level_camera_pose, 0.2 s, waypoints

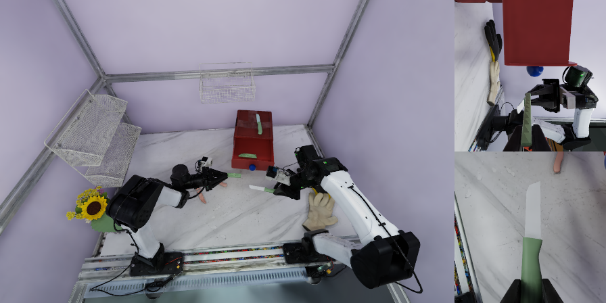R 186 667 337, -54 83 11, 26 4 96, 17. L -25 671 408, 98 0 17, -1 -100 3, 6. Camera 847, -1 78 63, 100 2 0
R546667334446583511526504596017 L494668352598500517499400503006

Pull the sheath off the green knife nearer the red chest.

R553668330453588506529509595000 L492668351599500516499400503000
